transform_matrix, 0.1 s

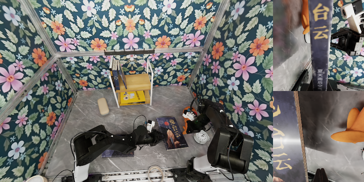R 206 -336 114, -4 31 -95, 14 -94 -31, 0. L 184 -178 120, 13 -97 -22, 2 -22 98, 12. Camera -99 0 821, 70 -3 -71, -6 -100 -2
right matrix: 0.990 0.136 -0.043 0.206 0.142 -0.941 0.308 -0.336 0.001 -0.311 -0.950 0.114; gripper: 0.000
left matrix: 0.991 0.016 0.132 0.184 0.133 -0.216 -0.967 -0.178 0.013 0.976 -0.216 0.120; gripper: 0.012

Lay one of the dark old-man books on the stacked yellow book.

left matrix: 0.984 0.027 0.179 0.190 0.181 -0.207 -0.962 -0.174 0.011 0.978 -0.208 0.121; gripper: 0.000
